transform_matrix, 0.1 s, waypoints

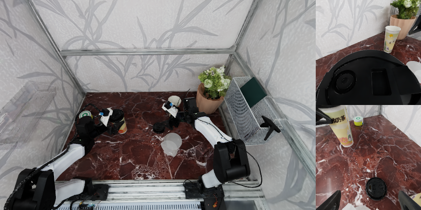R 350 -109 197, 33 79 -51, 92 -39 -1, 88. L 342 166 206, 72 -65 -25, -67 -74 -1, 79. Camera -124 -66 894, 63 0 -77, -2 -100 -1
right matrix: 0.205 0.921 0.331 0.350 0.469 -0.389 0.793 -0.109 0.859 -0.007 -0.512 0.197; gripper: 0.088
left matrix: 0.176 -0.672 0.720 0.342 -0.172 -0.741 -0.649 0.166 0.969 -0.009 -0.246 0.206; gripper: 0.079

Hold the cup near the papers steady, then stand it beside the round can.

right matrix: 0.229 0.862 0.451 0.364 0.387 -0.506 0.771 -0.144 0.893 -0.002 -0.450 0.192; gripper: 0.090
left matrix: 0.234 -0.554 0.799 0.369 -0.142 -0.833 -0.535 0.201 0.962 0.012 -0.273 0.201; gripper: 0.078
